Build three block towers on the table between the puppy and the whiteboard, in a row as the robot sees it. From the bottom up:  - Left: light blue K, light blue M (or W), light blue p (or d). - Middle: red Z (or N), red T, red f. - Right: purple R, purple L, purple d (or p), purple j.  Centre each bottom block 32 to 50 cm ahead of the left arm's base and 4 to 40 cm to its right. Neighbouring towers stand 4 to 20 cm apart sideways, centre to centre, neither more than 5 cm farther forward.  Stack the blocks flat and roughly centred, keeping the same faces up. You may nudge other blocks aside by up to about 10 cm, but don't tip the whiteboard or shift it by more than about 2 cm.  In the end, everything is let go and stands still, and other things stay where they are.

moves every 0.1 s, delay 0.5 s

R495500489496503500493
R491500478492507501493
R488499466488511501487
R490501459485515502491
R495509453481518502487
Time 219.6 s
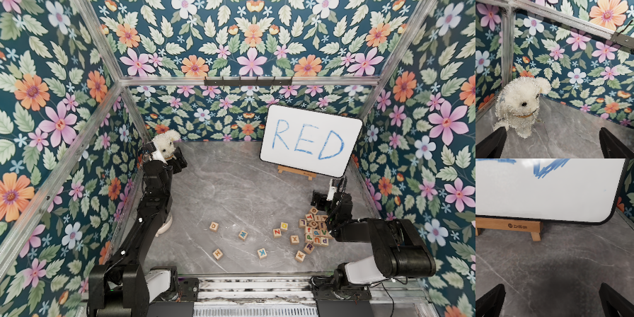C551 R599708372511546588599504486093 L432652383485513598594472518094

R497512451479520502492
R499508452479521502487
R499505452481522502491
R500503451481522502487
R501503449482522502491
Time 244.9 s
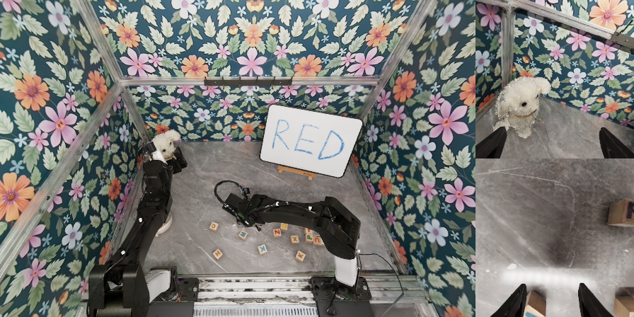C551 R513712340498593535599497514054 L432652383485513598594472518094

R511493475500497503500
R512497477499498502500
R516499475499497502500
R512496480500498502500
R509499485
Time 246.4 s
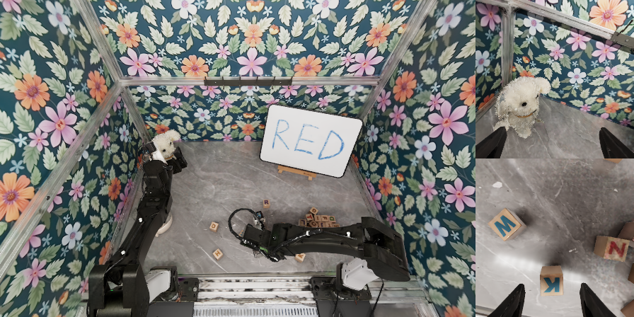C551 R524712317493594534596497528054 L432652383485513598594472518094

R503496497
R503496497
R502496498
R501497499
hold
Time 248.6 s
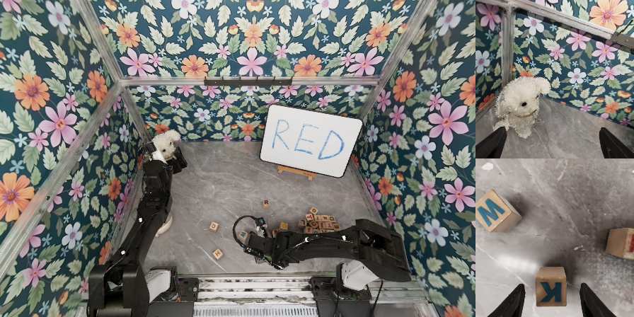C551 R525720315488593536596501529054 L432652383485513598594472518094

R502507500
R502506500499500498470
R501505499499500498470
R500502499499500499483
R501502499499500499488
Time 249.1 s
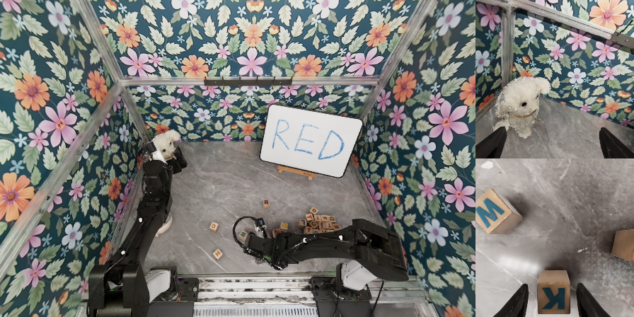C551 R524721315487592536596502529047 L432652383485513598594472518094

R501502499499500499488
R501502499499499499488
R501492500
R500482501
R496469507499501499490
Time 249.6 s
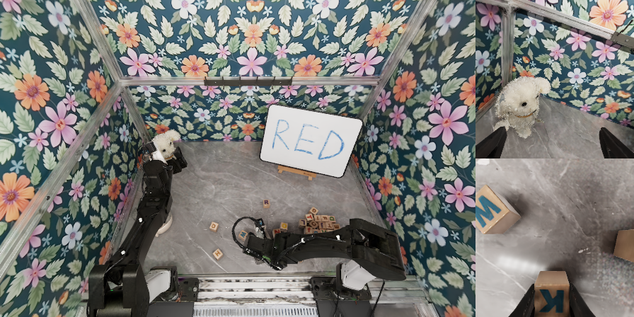C551 R524722315488593536596501529029 L432652383485513598594472518094

R491458514
R483458524500504503490
R483465530500504502490
R482478534500505501490
R481490536499504499490
R480496536499504500490
R478496537500504501490
R476494538500505502490
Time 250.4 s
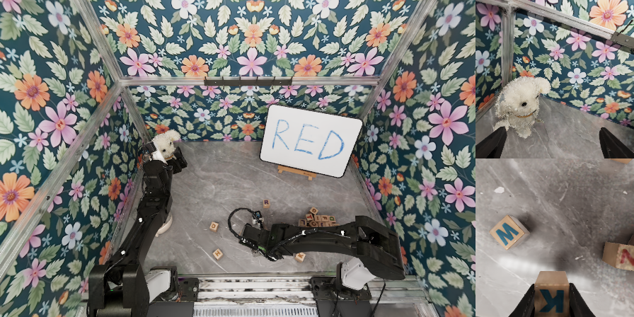C551 R521713320490593536597500526029 L432652383485513598594472518094

R474493539501505502490
R474493540501505502490
R476494539501505502490
R478495539500505502490
R479496539500505501490
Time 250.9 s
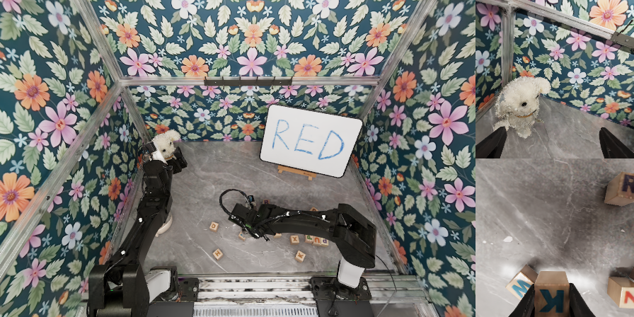C551 R514712335495593535599499517029 L432652383485513598594472518094

R480500537500505501490
R482502531500504501490
R487502522500503501490
R491504516500503501490
R492503513
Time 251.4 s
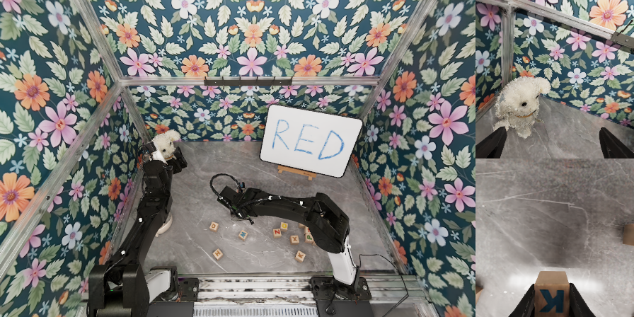C551 R504714351497593536600500509029 L432652383485513598594472518094

R493503512
R493502512
R494498510501502502490
R493497509502502503490
R494497507502502503490
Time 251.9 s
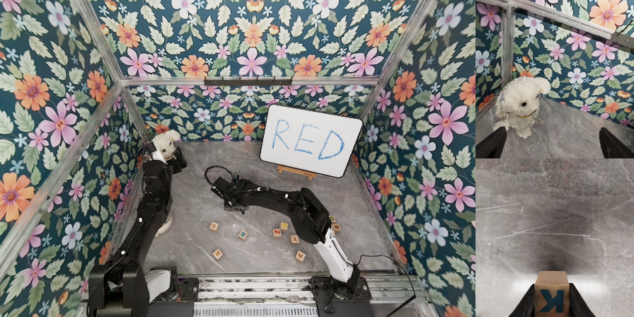C551 R498718361499593536600499504029 L432652383485513598594472518094

R495499506502501503490
R494502507502501503490
R495503507502501502490
R496503505
R498503504
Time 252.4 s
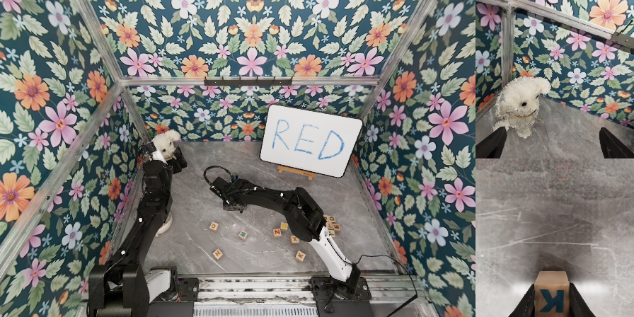C551 R497722364501594535600498503029 L432652383485513598594472518094

R498503504
R498503504
R499503504
R499503504
R499503503
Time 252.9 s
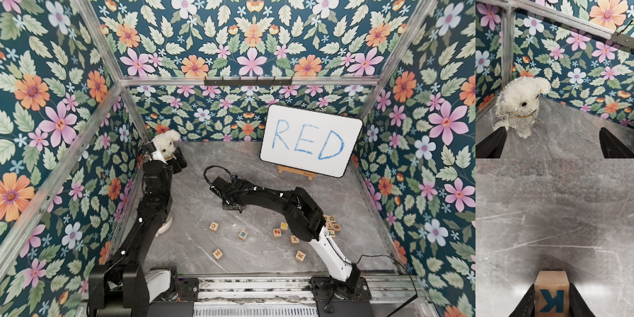C551 R496722364499593536600500503029 L432652383485513598594472518094

R500503502
R501503501
R502502500
R502502499
R502502499
R502502499
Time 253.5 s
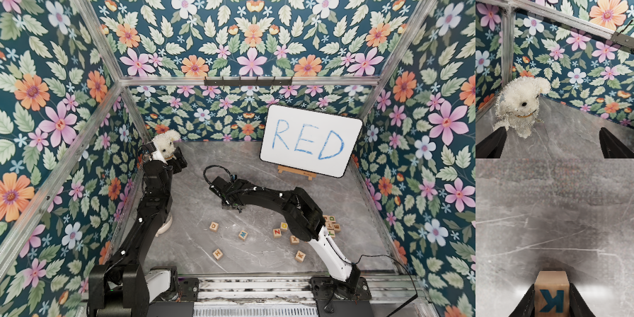C551 R496722365499593537600500503029 L432652383485513598594472518094

R502502499
R502502499
R502502499
R502502499499500500530
R502502499499500500530
R501501499499500500521
R497492498
R494488499
R495488499
R496479500
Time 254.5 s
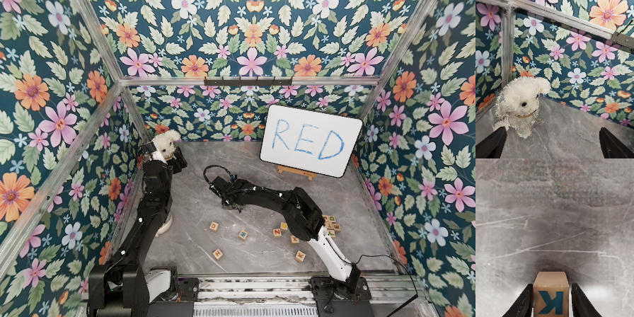C551 R496724366500593537600500502047 L432652383485513598594472518094

R496471501
R496457501
R495445503502500503500
R497438501503497504500
R502436498503495503500
R511451491502487502500
R515465487502480502500
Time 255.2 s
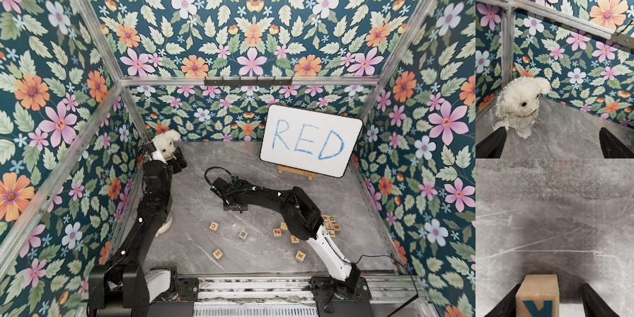C551 R498725365503594534600497501058 L432652383485513598594472518094

R519480484502475501500
R517488485503472502500
R512490490504471504500
R509489491505470506500
R507486492505469507500
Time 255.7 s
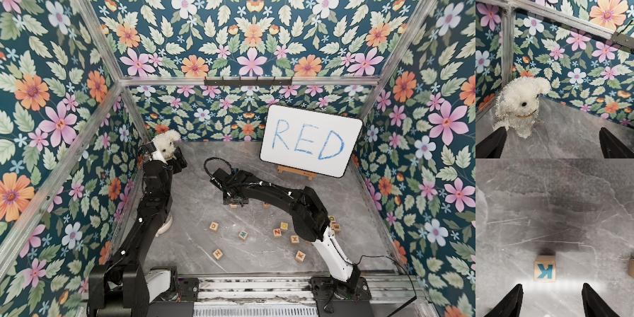C551 R499709363499594534600499507058 L432652383485513598594472518094

R506486491505469507500
R507486491505469507500
R507488490505469506500
R509489489505469506500
R509490488505469506500
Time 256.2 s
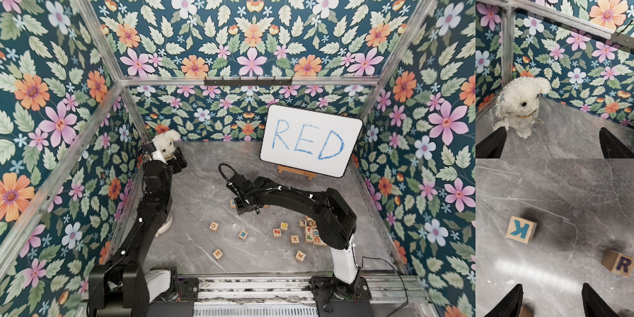C551 R511709354491595529593497537058 L432652383485513598594472518094

R509490487505469506500
R509490487504468505500
R510491486504468505500
R511491485504468505500
R513493483504468505500
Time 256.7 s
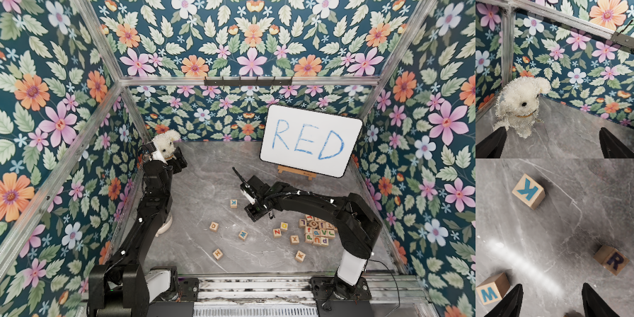C551 R520709348479595523574500568058 L432652383485513598594472518094

R513493483503468505500
R513494482503468505500
R515495480502467504500
R515497479502468504500
R513497480501471504500
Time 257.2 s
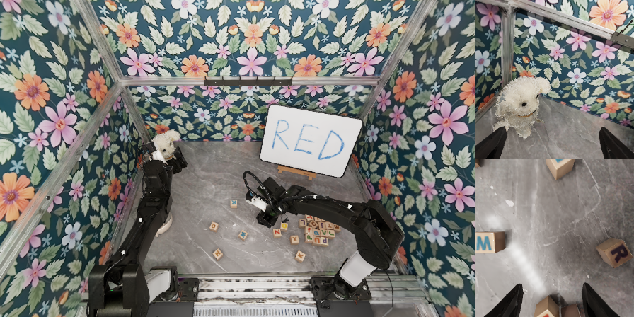C551 R527709342472595515550501587058 L432652383485513598594472518094

R510498482501475504500
R507500485501479504500
R504501487501483503500
R503502490501486503500
R502501491501488504500
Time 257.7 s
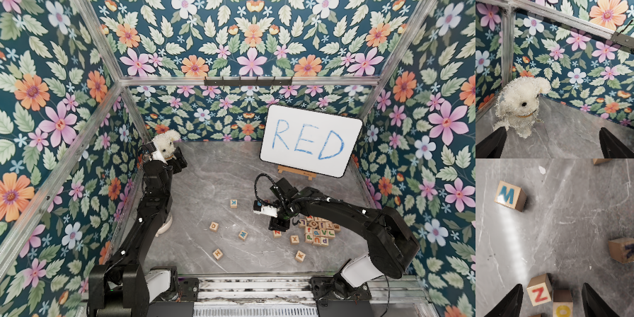C551 R535709337466594505519501598058 L432652383485513598594472518094

R502502492500490504500
R502502493501491504500
R500500494501491504500
R498498496501493504500
R496496498501495504500
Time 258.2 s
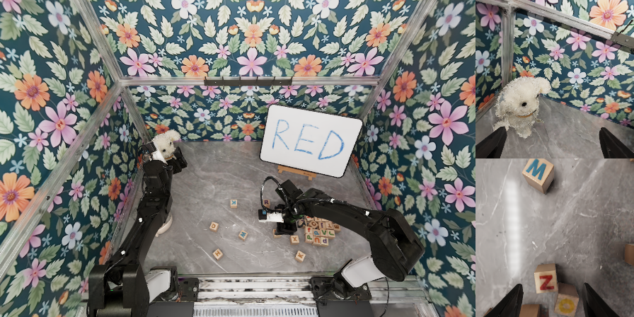C551 R539711332466594498498501600058 L432652383485513598594472518094

R496495498501497504500
R496495498501497504500
R496495498500498504500
R496495498500498504500
R497496498500498503500
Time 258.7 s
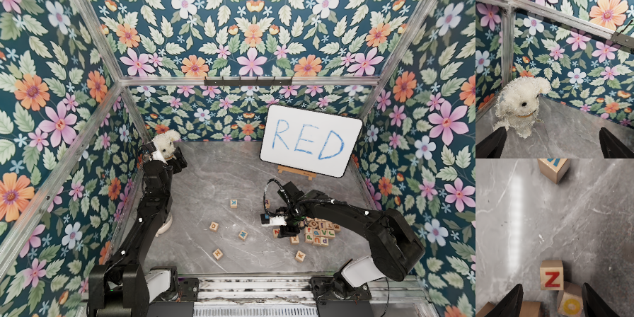C551 R541713331466594495491502600058 L432652383485513598594472518094

R498497499
hold
hold
hold
hold
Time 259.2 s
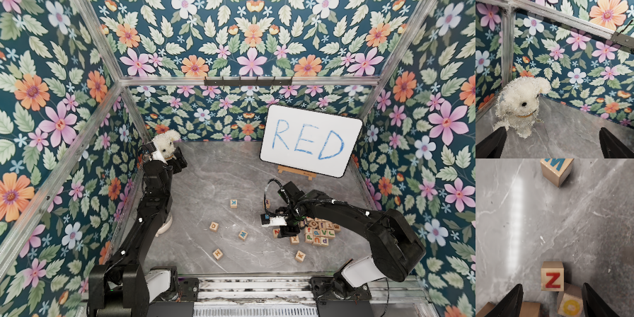C551 R541712330464593495489501599058 L432652383485513598594472518094

R500506500
R500512500
R500518500
R500520501500501500500
R499517502
R498516503
R498514504
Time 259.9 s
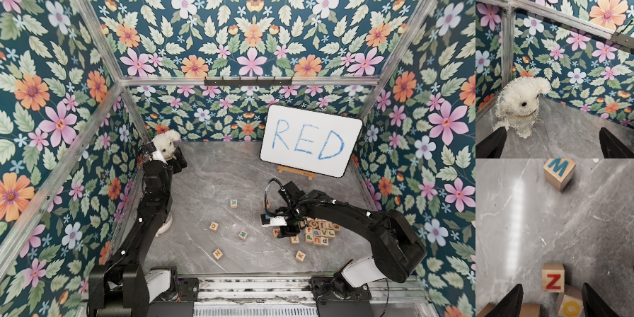C551 R540713330463593495488501599058 L432652383485513598594472518094

R499515503
R500513501
R500512501
R499513501
R500514501
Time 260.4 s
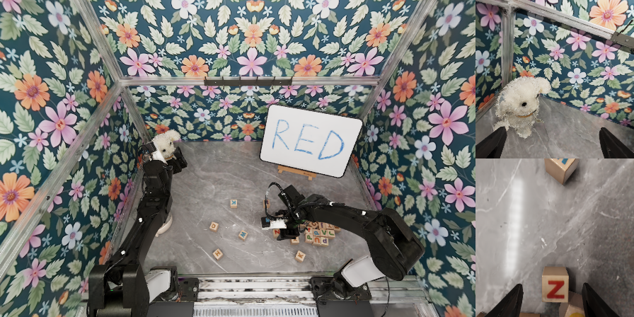C551 R540717330462593496488500599058 L432652383485513598594472518094

R500513500
R500509500
R500507500
R500506500
R501506499
